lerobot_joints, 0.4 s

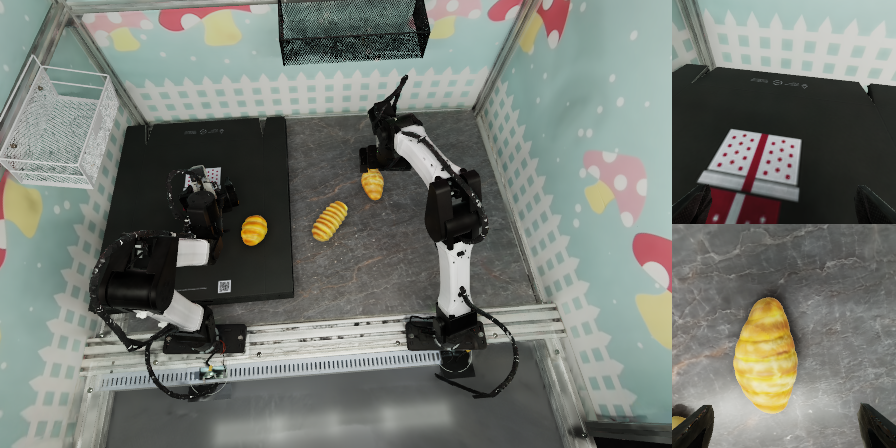R joints 18 124 109 -59 5 15, 465 -165 97, 27 -1 -96, 3 -100 2, 93. L joints -5 89 22 49 -18 -5, 395 323 111, 93 24 -29, 25 -97 0, 93. Camera -166 -7 965, 46 -2 -89, -2 -100 1
{"right_j1.pos": 18.1, "right_j2.pos": 124.3, "right_j3.pos": 108.9, "right_j4.pos": -58.9, "right_j5.pos": 5.0, "right_j6.pos": 15.4, "right_grip.pos": 100, "left_j1.pos": -5.4, "left_j2.pos": 88.8, "left_j3.pos": 22.5, "left_j4.pos": 49.2, "left_j5.pos": -17.7, "left_j6.pos": -5.0, "left_grip.pos": 100}

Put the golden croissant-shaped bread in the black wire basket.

{"right_j1.pos": 18.6, "right_j2.pos": 131.7, "right_j3.pos": 120.3, "right_j4.pos": -69.6, "right_j5.pos": 2.6, "right_j6.pos": 17.0, "right_grip.pos": 100, "left_j1.pos": -5.4, "left_j2.pos": 88.8, "left_j3.pos": 22.5, "left_j4.pos": 49.2, "left_j5.pos": -17.7, "left_j6.pos": -5.0, "left_grip.pos": 100}
